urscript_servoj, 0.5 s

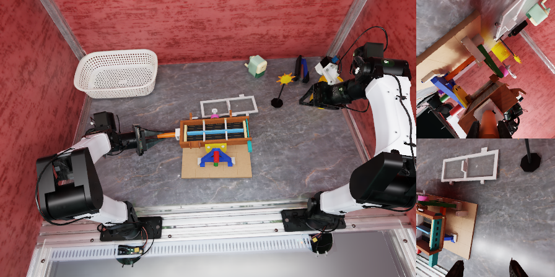R joints -14 84 87 -75 -32 -10, 310 -285 240, 37 45 -81, 12 -89 -44, 39. L joints 12 86 40 -23 72 -69, 286 198 122, 30 -91 -30, 75 3 66, 16. Camera -133 34 831, 49 0 -87, -5 -100 -2
servoj([-0.2395, 1.4708, 1.5116, -1.3105, -0.5642, -0.1779]) # right
rq_move(142) # right
servoj([0.2008, 1.4964, 0.6952, -0.3944, 1.2482, -1.2022]) # left
rq_move(210) # left

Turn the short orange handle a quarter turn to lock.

rq_move(140) # right
servoj([0.2054, 1.4612, 0.6184, -0.1602, 1.2621, -1.2445]) # left
rq_move(255) # left
